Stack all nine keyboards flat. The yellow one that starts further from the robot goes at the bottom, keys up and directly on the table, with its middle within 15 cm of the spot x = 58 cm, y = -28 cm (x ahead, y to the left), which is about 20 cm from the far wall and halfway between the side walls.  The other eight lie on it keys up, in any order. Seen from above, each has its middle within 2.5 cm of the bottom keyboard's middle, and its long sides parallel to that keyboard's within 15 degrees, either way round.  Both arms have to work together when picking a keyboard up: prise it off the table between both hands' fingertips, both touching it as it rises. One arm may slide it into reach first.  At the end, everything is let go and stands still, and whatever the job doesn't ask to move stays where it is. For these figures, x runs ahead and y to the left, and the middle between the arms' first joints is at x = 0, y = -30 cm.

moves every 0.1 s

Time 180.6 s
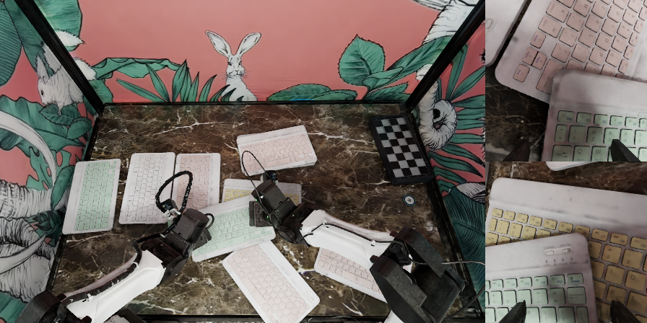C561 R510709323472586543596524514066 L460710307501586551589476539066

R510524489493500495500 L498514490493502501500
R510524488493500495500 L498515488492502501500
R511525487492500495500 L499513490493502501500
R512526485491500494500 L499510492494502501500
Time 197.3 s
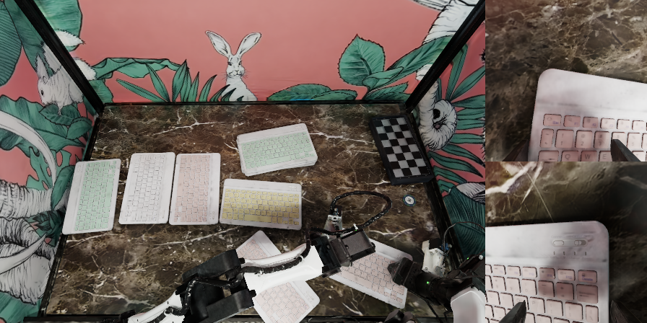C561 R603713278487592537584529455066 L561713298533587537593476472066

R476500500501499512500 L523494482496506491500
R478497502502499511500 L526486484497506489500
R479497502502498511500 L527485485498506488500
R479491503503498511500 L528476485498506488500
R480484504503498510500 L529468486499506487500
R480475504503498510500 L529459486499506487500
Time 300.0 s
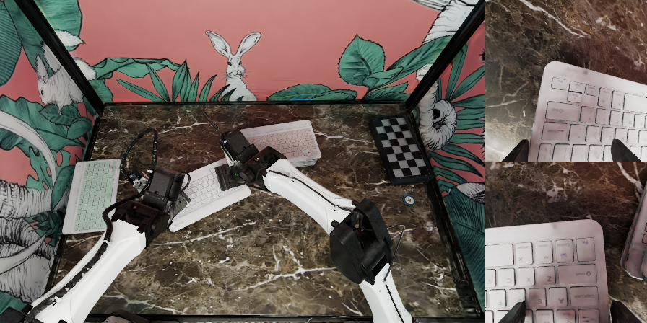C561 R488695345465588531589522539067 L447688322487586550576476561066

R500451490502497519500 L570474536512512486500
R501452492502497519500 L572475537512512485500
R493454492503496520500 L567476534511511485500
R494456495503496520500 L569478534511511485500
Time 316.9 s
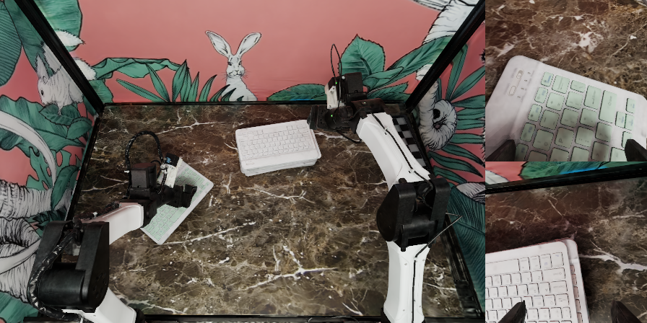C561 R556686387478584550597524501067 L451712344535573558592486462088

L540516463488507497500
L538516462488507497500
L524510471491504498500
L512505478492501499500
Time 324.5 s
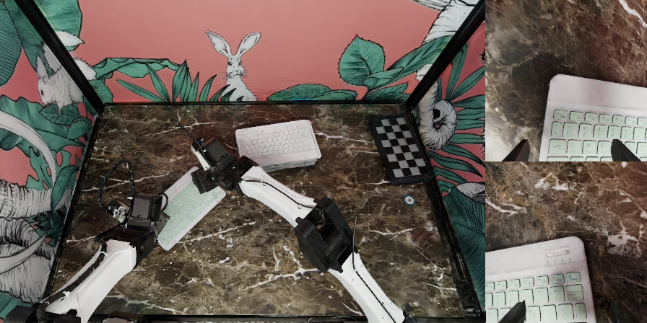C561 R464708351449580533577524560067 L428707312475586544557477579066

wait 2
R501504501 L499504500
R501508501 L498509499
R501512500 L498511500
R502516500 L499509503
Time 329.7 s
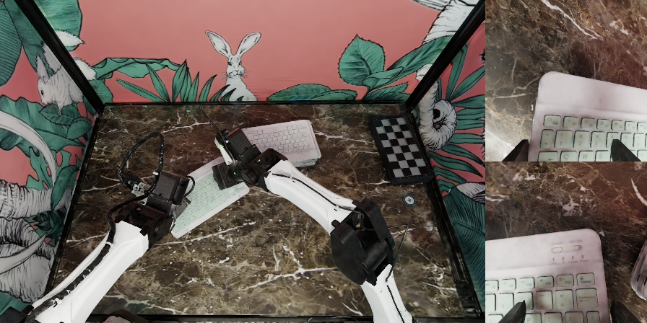C561 R485693347457584534584524548067 L447688319482586548570477568066

R493460481499496515500 L557469537515510486500
R493460483500496516500 L559470538515510485500
R496462484500497516500 L563471538514511485500
R491466482499495515500 L559473536514511485500
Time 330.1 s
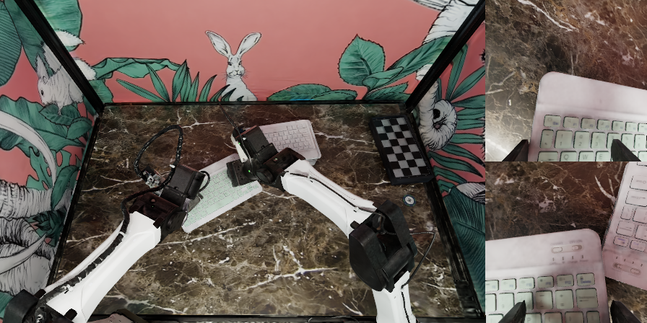C561 R495691347460584537588524542067 L455686323484586549575478563066

R490463485500495516500 L561472536514511484500
R491463488501496516500 L563471536514511484500
R487467485500495515500 L559473535514511484500
R494467488500497515500 L566473537514512484500
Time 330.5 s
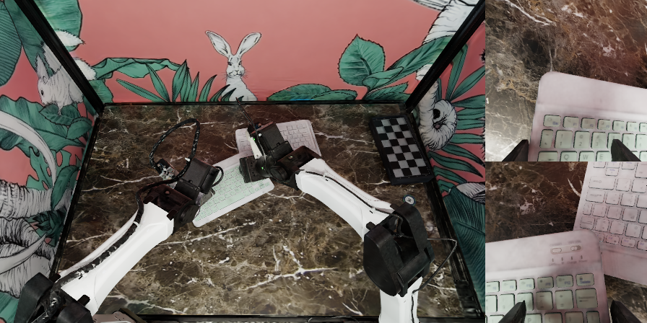C561 R503689349462583540590524536067 L462685326487585550578478559066

R497467490501497515500 L569472537514514484500
R493469488500496515500 L565473536514513484500
R496469492501497515500 L569473537514514483500
R498470495501498515500 L572473539513515483500
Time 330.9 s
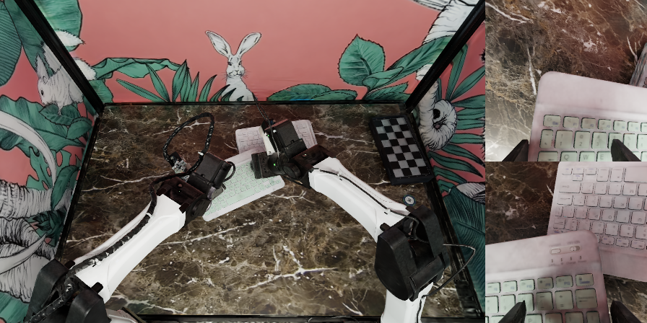C561 R512687351464583544592524530067 L470684331489585552581478554066

R492473492501496515500 L567475536513514483500
R496473495501497514500 L572475536513515483500
R496475498501497514500 L574476536512516483500
R491475497501496514500 L569477533512515483500
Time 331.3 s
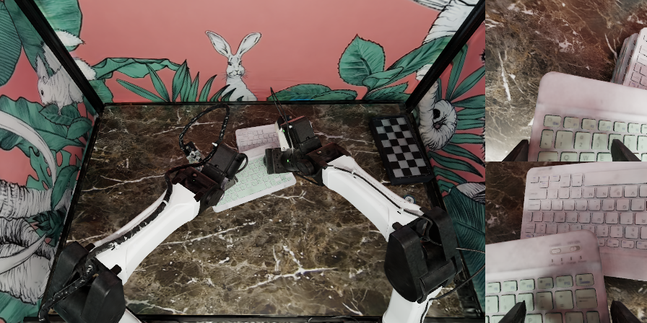C561 R522686354468583546594524523067 L478683337492584554585477548066

R494476500502497514500 L574478534511516483500
R495477501502497514500 L576479533511517483500
R490477498502496514500 L571478530510516483500
R491479503502496514500 L574481532510517483500
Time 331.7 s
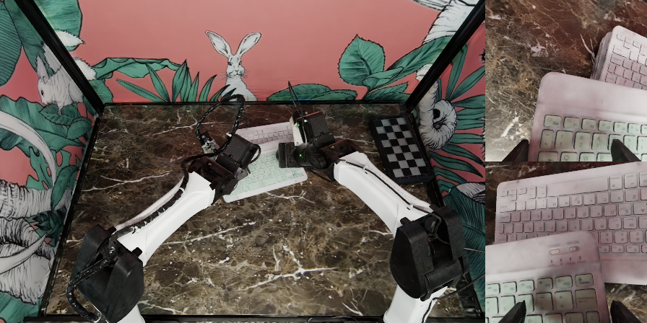C561 R530687358471583549596524516067 L485683344495583555588477542066

R490480507503496514500 L575483534510518483500
R484480505503495514500 L570483530510516483500
R486482509503495514500 L574485530509517483500
R483487515502495514500 L573488533509518483500
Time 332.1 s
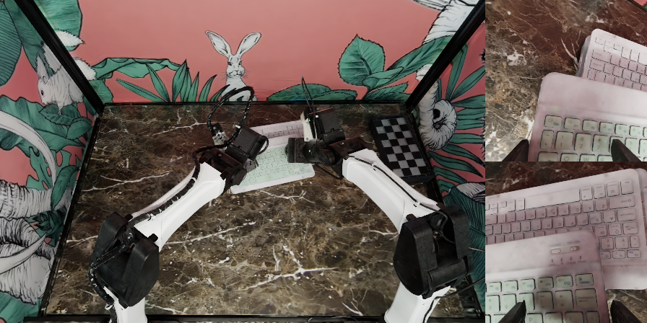C561 R538686362474582551596524510067 L492684351497582557590477537066

R478487513502493514500 L569486529509517483500
R476492519502493513500 L570490530508517483500
R474495521502493513500 L569491532508518483500
R471493516502492513500 L566487528508516482500
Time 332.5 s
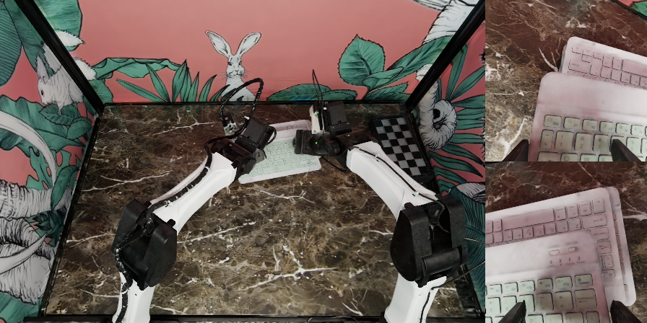C561 R544688370477582553597524504067 L498687360499582558592478532066

R468498519502491513500 L562493530507516483500
R466502523502491512500 L557497531507515484500
R466504529502492512500 L557499537508515484500
R465501518501491512500 L555497526507515483500
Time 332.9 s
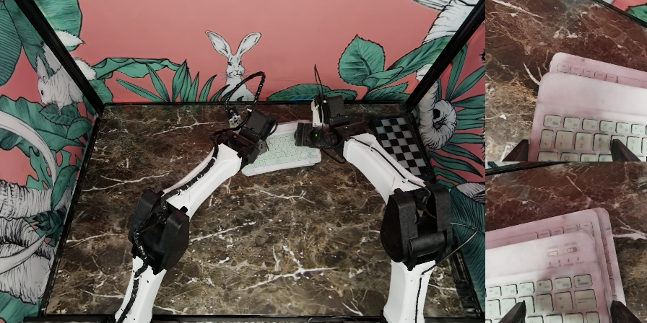C561 R546693378479581554597524501067 L499692369500581558593479530066

R466501512501491511500 L551497520506514484500
R468499509502491511500 L548494517507513485500
R469499511502492510500 L546494520507512485500
R469502510502492510500 L544496518507511485500
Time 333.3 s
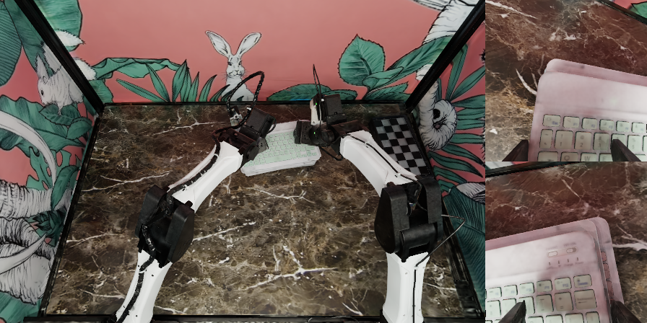C561 R546696382479582554597524501067 L500696372500582558594480529066

R470500509502492509500 L543495516507511486500
R471499506502492509500 L543493513507510486500
R472497505502492509500 L542491512507510486500
R472497504502492509500 L542491512507510486500
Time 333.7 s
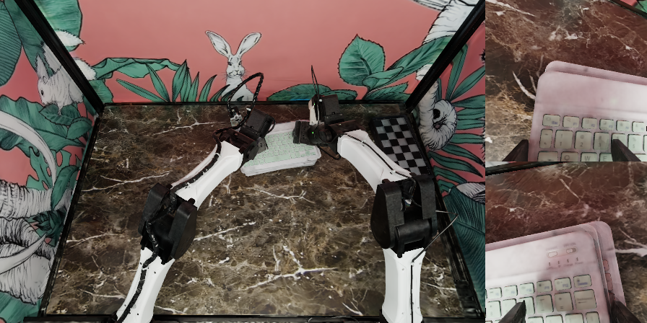C561 R546699384479582554597524501067 L500698374500582557594480528066

R473500504502493509500 L541492512507510486500
R473502504502493509500 L540494513507509486500
R474503502501493509500 L540493512507509486500
R474503500500493508500 L540492511507509486500
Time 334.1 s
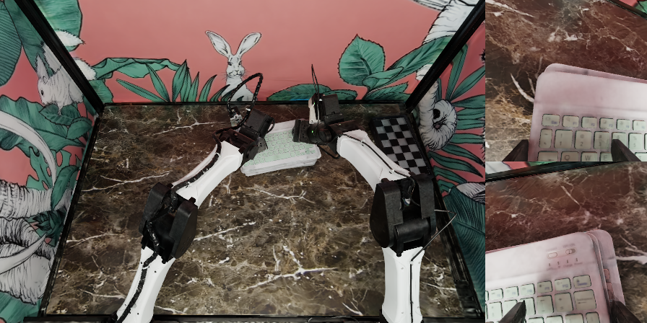C561 R545699385479580556597524501067 L500699374500582558594480528066

R474504499500493508500 L540492510507509487500
R474504498499493508500 L540492509506509487500
R474503497499493508500 L540492509506509487500
R474503497499493508500 L539492509506509487500
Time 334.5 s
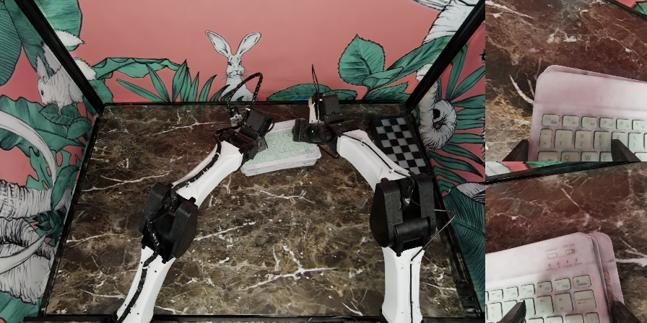C561 R546699386479580556597525501067 L500699375500581558594479528066

R474504496499492508500 L539492508506509487500
R474504496499492508500 L539492508506509487500
R474504496499492508500 L539492508506509487500
R489503500499497504500 L525494509505506491500
R503502504500501501500 L510496511504503496500
R503502504 L510496511504503496500
R514501506500502500500 L499496509504502497500
R527499508500503499500 L486495508503501498500
R533495509500503499500 L479491506503501498500
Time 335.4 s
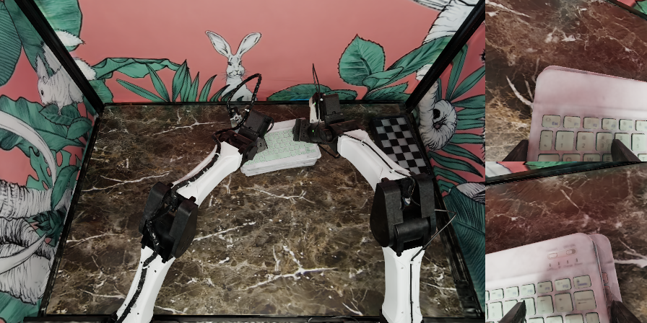C561 R546698387479580557597525501067 L500701375502581558594478527066

R537490508 L474481503503501499500
R533482506499503499500 L476465504503500499500
R526474504 L483456505504500499500
R519474494 L489459495503501500500
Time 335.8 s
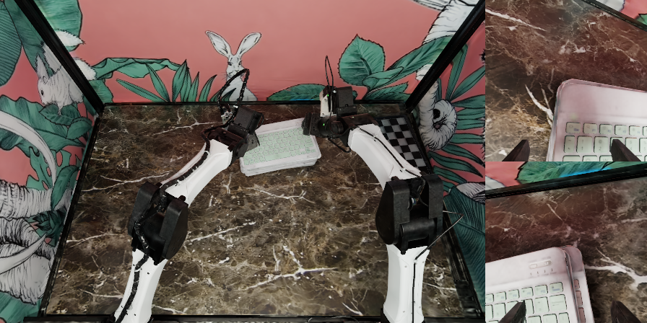C561 R553693389479579558597525500067 L494696376502580559593477528066

R517478485 L490465484
R521481471 L487468471
R524475464 L484472463
R524472472 L487477470
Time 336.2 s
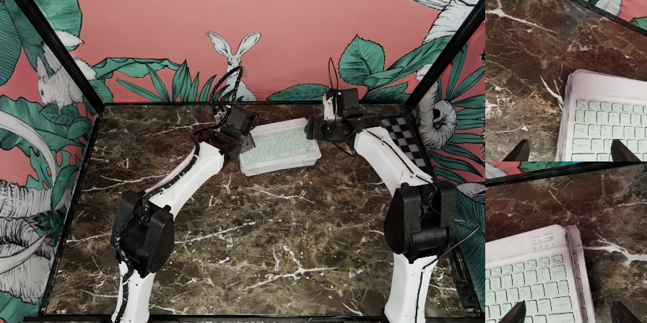C561 R554690381479581555597525500067 L490687368503580560593477527066

R524471476503502499500 L490477473
R522476479502502499500 L492480475
R522483477 L490484475
R520483482 L491483479
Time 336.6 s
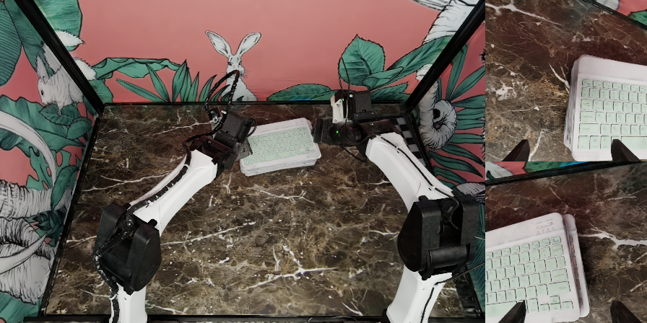C561 R557683374479580556597525501067 L488683361504580559594477526066

R519485485 L492485484
R518487486 L492488486
R517490487 L492491487
R517491487 L492491488
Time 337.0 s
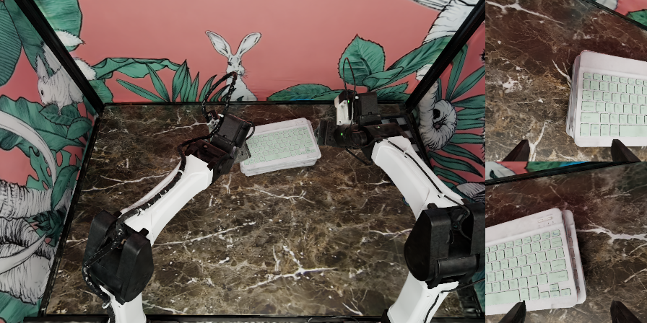C561 R558681371478580556597525501067 L487680357504580560594476526066

R517491488 L492490489
R517490488 L492490489
R517490488 L492491487
R516491490 L492493488
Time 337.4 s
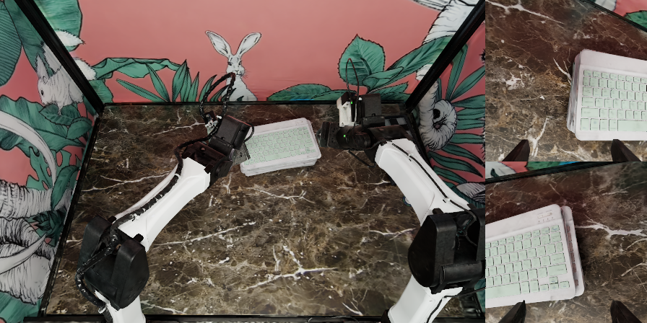C561 R559679369478580556597525501067 L487678355504580560593475526066

R515493492 L493495491
R514494494 L493496494
R514496494 L493497495
R514496494 L493497495
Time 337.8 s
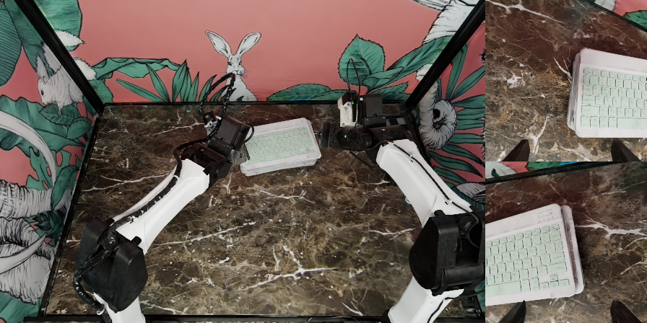C561 R560679368478580556597525501067 L487678354504579561593475526066

R514495495 L493497495
R512495496 L494497495
R507496498 L496497497
R503499498 L498499499
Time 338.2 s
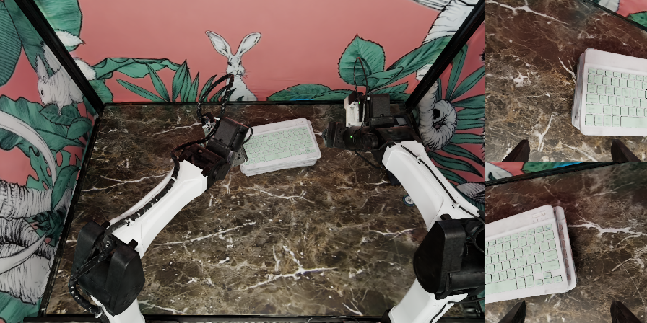C561 R563677367480580557597525500067 L485677353503579561594477526066

R501502499
R501503500
hold
hold
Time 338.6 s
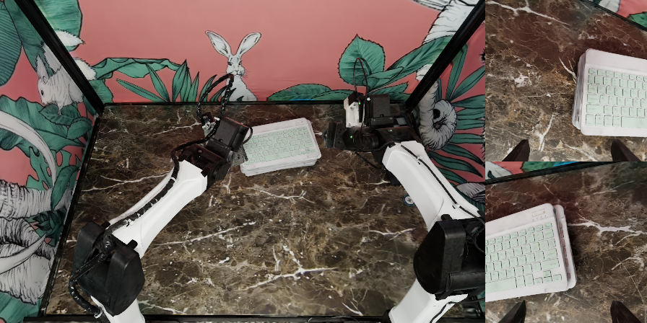C561 R563677367480580557597525500067 L485677353502579561594477527066

hold
hold
hold
hold
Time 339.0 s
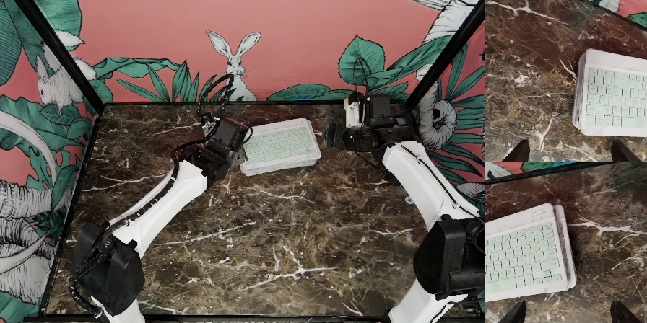C561 R563677367480580557597525500067 L485677353502579561594477527066

hold
hold
hold
hold
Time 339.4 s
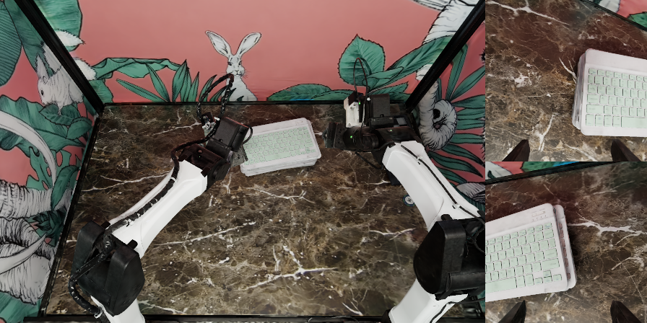C561 R563677367480580557597525500067 L485677353502579561594477527066

hold
hold
hold
hold
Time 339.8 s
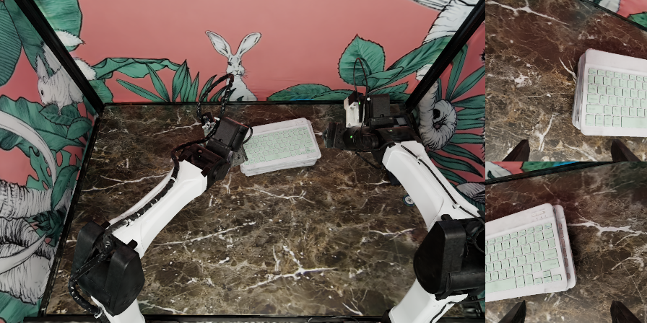C561 R563677367480580557597525499067 L485677353502579561594477527066

done
